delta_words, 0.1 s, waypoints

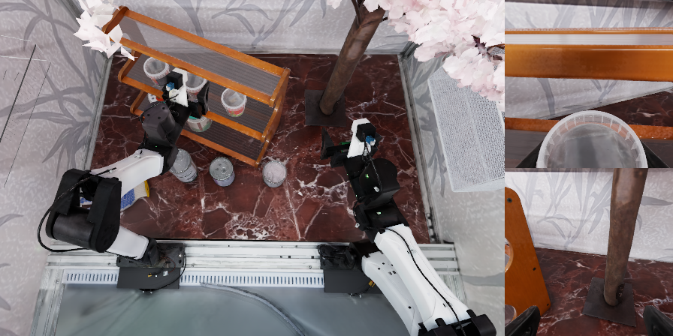R 231 631 299, -18 16 97, 98 -1 19, 92. L -165 647 453, 34 6 94, 94 0 -34, 70. Camera 855, 0 96 29, 100 0 0

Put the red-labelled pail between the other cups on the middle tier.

R right 0 tipaway 0 open 1 L left 1 down 7 near 2 tipnear 1 close 41
